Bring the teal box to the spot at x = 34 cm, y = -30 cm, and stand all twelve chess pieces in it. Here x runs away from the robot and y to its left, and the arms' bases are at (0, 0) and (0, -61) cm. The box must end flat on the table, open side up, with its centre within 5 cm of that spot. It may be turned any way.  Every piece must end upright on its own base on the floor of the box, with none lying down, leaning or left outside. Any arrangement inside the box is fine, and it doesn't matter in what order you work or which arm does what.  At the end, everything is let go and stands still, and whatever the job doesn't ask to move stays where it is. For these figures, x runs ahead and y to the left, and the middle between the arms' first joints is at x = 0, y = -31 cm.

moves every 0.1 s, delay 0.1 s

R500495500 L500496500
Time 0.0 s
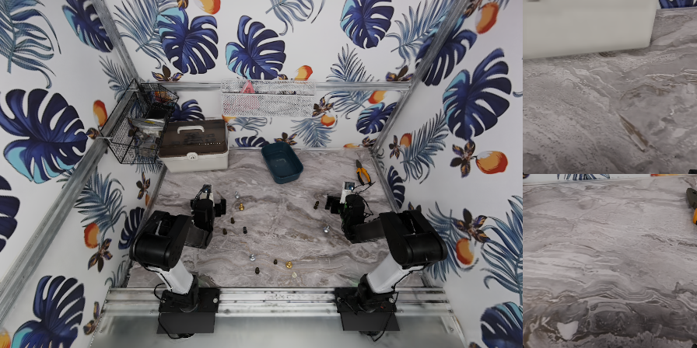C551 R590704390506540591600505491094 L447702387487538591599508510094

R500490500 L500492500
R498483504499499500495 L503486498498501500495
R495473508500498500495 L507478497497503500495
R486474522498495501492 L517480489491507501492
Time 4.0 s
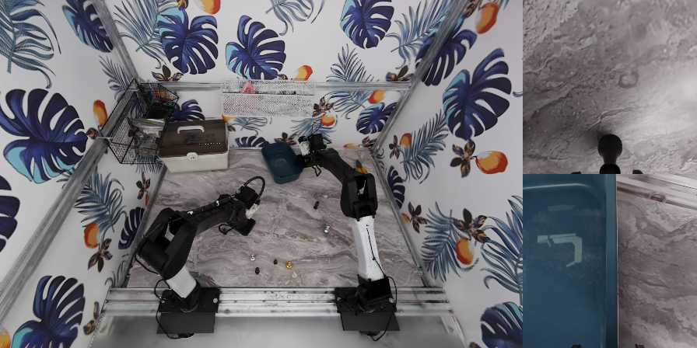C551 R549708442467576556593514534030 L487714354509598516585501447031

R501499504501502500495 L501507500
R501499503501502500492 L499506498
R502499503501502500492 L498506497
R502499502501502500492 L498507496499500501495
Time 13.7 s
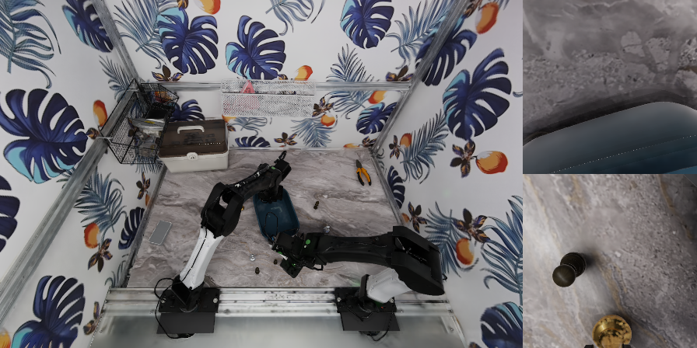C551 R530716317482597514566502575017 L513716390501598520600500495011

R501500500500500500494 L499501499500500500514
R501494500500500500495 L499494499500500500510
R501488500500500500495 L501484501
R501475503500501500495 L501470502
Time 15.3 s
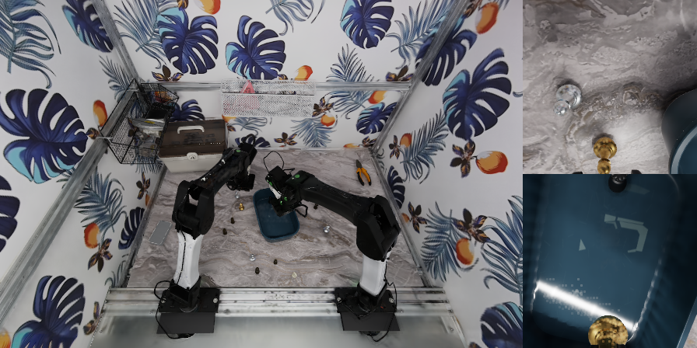C551 R524696364488597521590502543010 L483700392500599515599502487030

R498498548499516499500 L479506515506512498500
R501498533498513498500 L492498513506510498500
R503499521498510498500 L499494510505508499500
R504498508498507497500 L501491507505505499500
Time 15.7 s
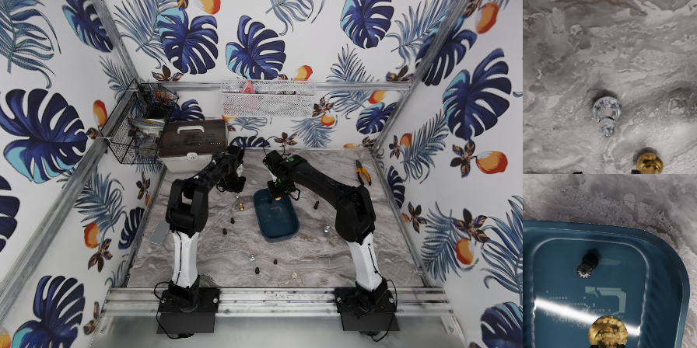C551 R521697384490597523596503527010 L474706395503599516598501479030

R504498501498504497500 L501491506504504499500
R503498499499503498500 L500491505503503499500
R503498499499502498500 L500492504503503499500
R502498500 L500492504502502499500
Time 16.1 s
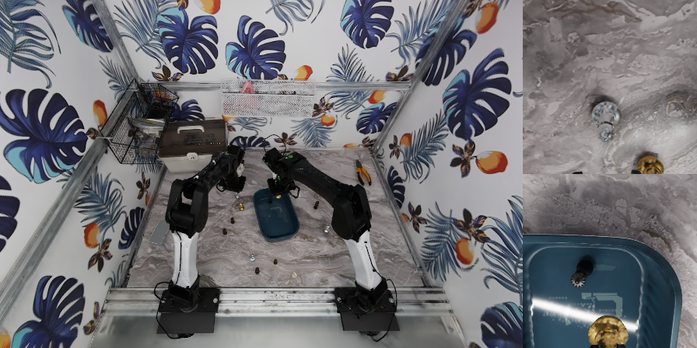C551 R521697385492597522597503524010 L474706396503598517597501476030

R502498500 L500493503
R502499500 L499496503
L499497502
L500497502
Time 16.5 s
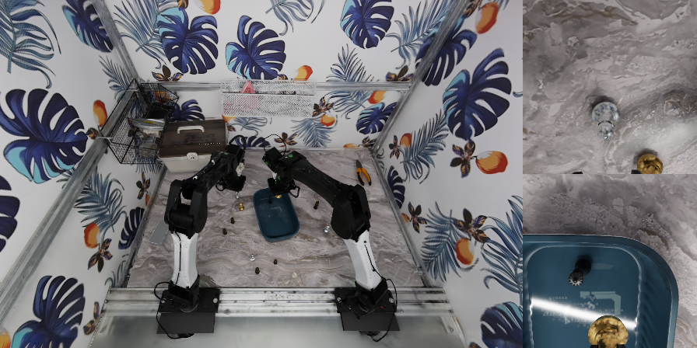C551 R522696385493597521597502523010 L474704396504598518597501474030

L500497502
L501498501
hold
hold
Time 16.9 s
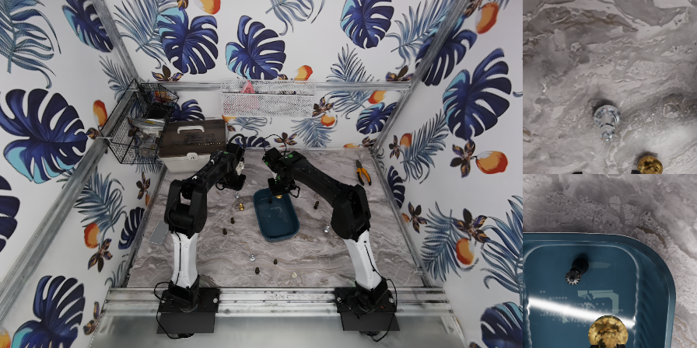C551 R522696385494598521597501522010 L474703397505598519597501474030

L500501498
L500501498
L500501499
hold
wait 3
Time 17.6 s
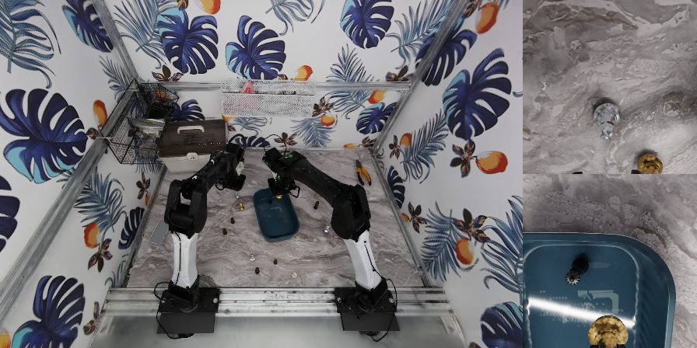C551 R522696385494598521597501522010 L474703397505598519597501474030

R499509501 L500508501
R500518502 L500515503
R501529502 L501525505
R501537501 L501535506
R500537503 L500541504
R499536505 L500544503
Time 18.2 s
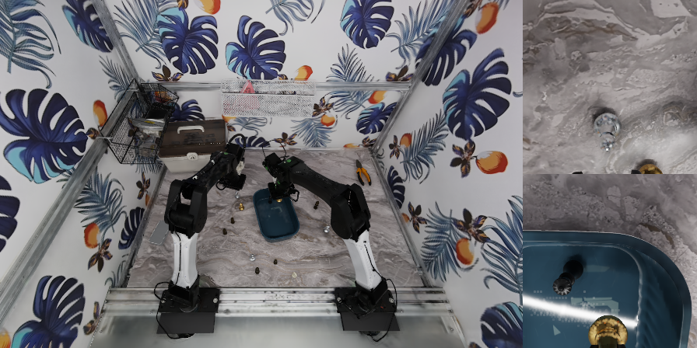C551 R523704384495598520597500522010 L475705399505597522597500474030

R498528506 L499539502
R498522506 L499533501
R499512505 L499526500
R500507503 L498523498
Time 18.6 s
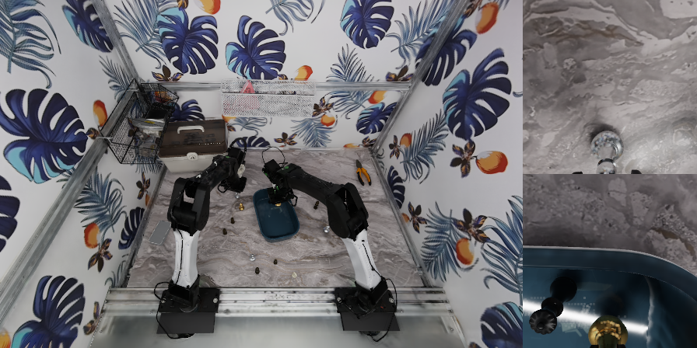C551 R522713385495598520597501522010 L475711400505598522597500474030

R501504502 L498523497
R502504501 L498523496497500501500
R503504500 L498523495497500501495
R503503500 L497523495496500501495
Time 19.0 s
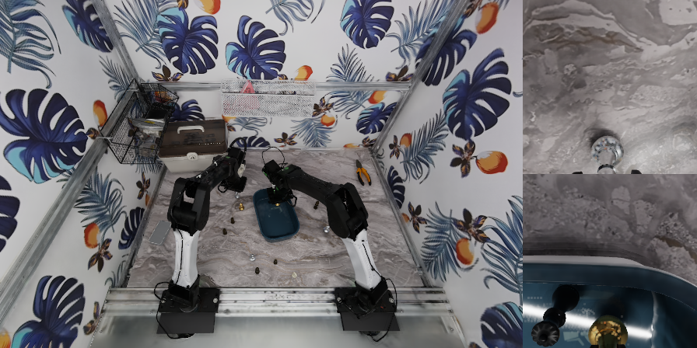C551 R522714386494597521597501522010 L475711400506597523597500474029

R502503500 L498519496497500501492
R500502500 L499511498498500501492
R500503499 L499504499500500500492
R500502499 L499499501501500500492
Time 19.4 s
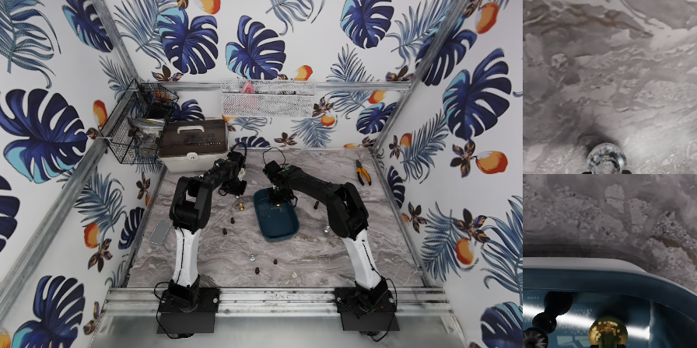C551 R523715386494598521598501522010 L475717399505598519597500474018

R499501500500500500514 L499499500500500500493
R499501499500500500513 L499498500500500500494
R500495499500500500509 L500492500500500500495
R500489499 L500486500500500500495
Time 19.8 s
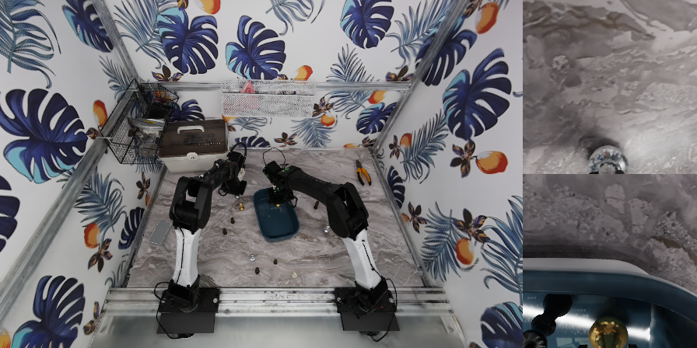C551 R523715386494597522598501522023 L475717399505598520597500474012

R500476498 L500473499500500500495
R500463498 L500459500500500500506
R502450495501498500506 L500446501
R505444490501496500506 L500439500
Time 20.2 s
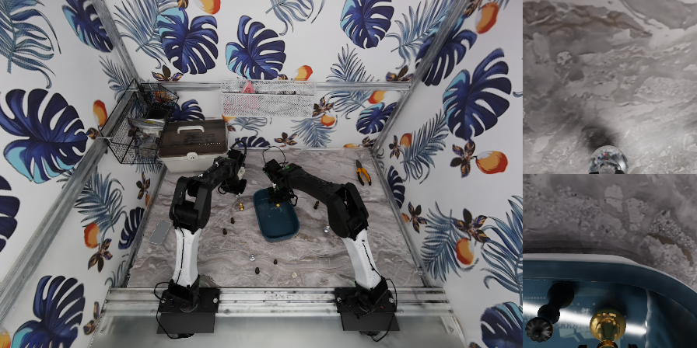C551 R523711386494598521598501522024 L475713399504598518597500474012

R514446473500490500500 L501440495501499500500
R519445462501485501500 L502442491501498500500
R521456446502479501500 L512454484500493500500
R520469437501474502500 L523465479500488500500
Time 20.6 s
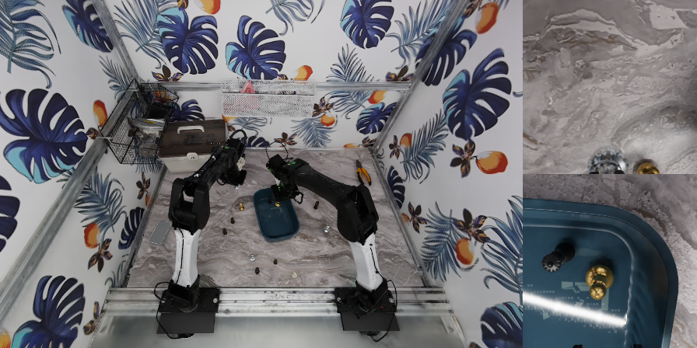C551 R528700379494598520596500529029 L475700401505598519597500475012

R512483431501470502500 L536475473500482500500
R501488428502466503500 L545479471501477500500
R488488427503464504500 L547481471502473499500
R481488427503464505500 L545482473503469499500
